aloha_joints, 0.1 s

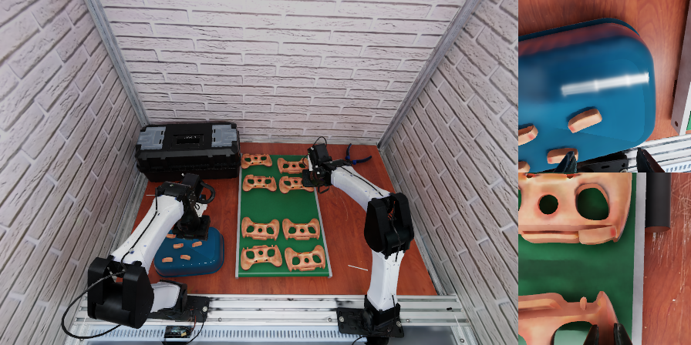R joints 22 121 96 -38 7 12, 487 -136 84, 46 5 -89, 12 -99 0, 12. L joints -6 74 59 -77 7 -5, 191 259 127, -6 -12 -99, -3 -99 12, 41. Camera -110 72 900, 60 1 -80, 6 -100 4
[-0.112, 1.299, 1.038, -1.336, 0.126, -0.095, 0.44, 0.380, 2.105, 1.680, -0.668, 0.130, 0.214, 0.13]

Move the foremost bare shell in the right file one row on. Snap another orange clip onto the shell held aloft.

[-0.059, 1.282, 0.970, -1.266, 0.107, -0.343, 0.44, 0.380, 2.153, 1.668, -0.580, 0.199, 0.267, 0.00]
